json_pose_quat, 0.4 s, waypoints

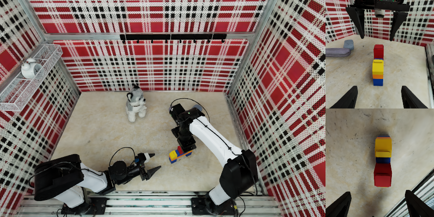R 249 -163 157, 6 4 -100, -91 -42 -7, 79. L 173 -32 120, 45 -88 -13, -89 -46 0, 66. Camera -119 -73 887, 63 1 -78, 0 -100 -1
{"right": {"position": [0.249, -0.163, 0.157], "rotation": [0.034, -0.842, 0.538, -0.012], "gripper": 0.079}, "left": {"position": [0.173, -0.032, 0.120], "rotation": [0.343, 0.640, -0.393, 0.565], "gripper": 0.066}}

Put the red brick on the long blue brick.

{"right": {"position": [0.206, -0.188, 0.200], "rotation": [0.067, -0.840, 0.537, -0.028], "gripper": 0.080}}
